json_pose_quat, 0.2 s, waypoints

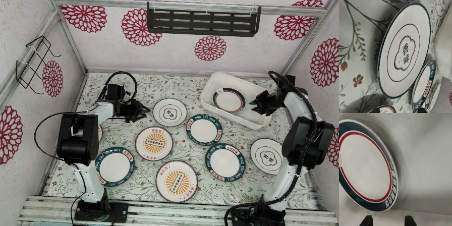R 485 -342 96, 41 35 -84, -64 -54 -54, 27. L 425 174 80, 32 -73 -60, 26 -54 80, 33. Camera -117 49 900, 56 1 -83, 5 -100 2
{"right": {"position": [0.485, -0.342, 0.096], "rotation": [0.256, -0.871, 0.403, -0.118], "gripper": 0.027}, "left": {"position": [0.425, 0.174, 0.080], "rotation": [0.439, 0.873, 0.193, 0.088], "gripper": 0.033}}

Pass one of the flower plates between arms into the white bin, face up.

{"right": {"position": [0.468, -0.349, 0.111], "rotation": [0.242, -0.876, 0.405, -0.100], "gripper": 0.028}, "left": {"position": [0.424, 0.173, 0.080], "rotation": [0.439, 0.872, 0.196, 0.087], "gripper": 0.032}}
